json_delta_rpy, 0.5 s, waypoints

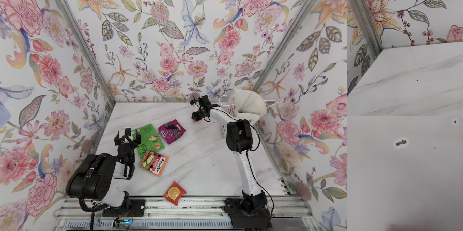R 572 -104 23, 44 30 -84, 56 -83 0, 35. L 360 333 132, 96 27 -7, 25 -94 -23, 94. Camera -61 59 799, 64 0 -77, 0 -100 0

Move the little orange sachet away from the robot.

{"right": {"position": {"x": -0.7, "y": -7.7, "z": -3.2}, "rotation": {"roll": -0.1, "pitch": 0.4, "yaw": -0.5}, "grip": 0.34}, "left": {"position": {"x": 0.1, "y": 0.0, "z": 0.1}}}
